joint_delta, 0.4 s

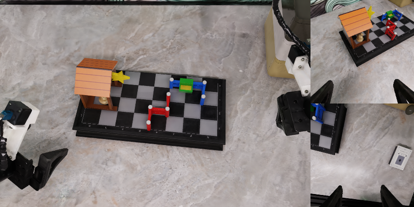R joints 9 74 69 -71 0 0, 255 -262 192, 26 4 -97, 17 -99 1, 57. L joints -7 35 22 -25 22 17, 227 213 147, 68 -47 -56, -57 -82 -1, 92. Camera -24 -11 731, 50 1 -87, 1 -100 -1

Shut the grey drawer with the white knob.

done
